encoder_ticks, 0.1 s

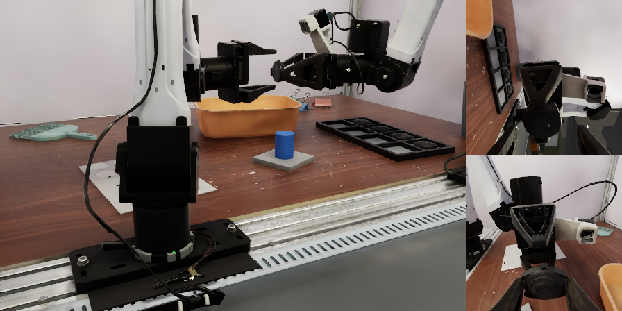R joints 25 104 30 77 -60 7, 275 -19 159, 11 99 -1, 99 -11 -6, 41. L joints -24 102 34 69 63 -90, 275 14 166, 6 -100 0, -1 0 100, 59. Camera -429 419 266, 86 -41 -32, -43 -90 0
2329,3230,2390,2919,1370,2123,41,1769,3210,2430,2832,2760,1027,59

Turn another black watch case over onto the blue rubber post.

2329,3230,2390,2919,1370,2123,36,1741,3224,2444,2816,2724,1026,60
